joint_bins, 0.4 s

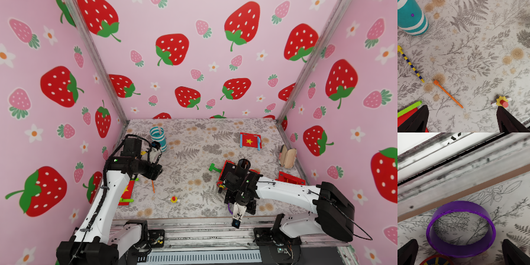R joints 54 79 43 -54 1 -104, 124 -141 40, 2 1 -100, 39 92 1, 95. L joints -3 62 60 -59 13 24, 253 257 190, 45 -25 -86, -49 -87 0, 76. Camera -132 66 863, 67 -2 -74, -2 -100 1

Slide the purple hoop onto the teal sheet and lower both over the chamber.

128 132 123 137 128 128 254 128 128 128 128 128 128 203
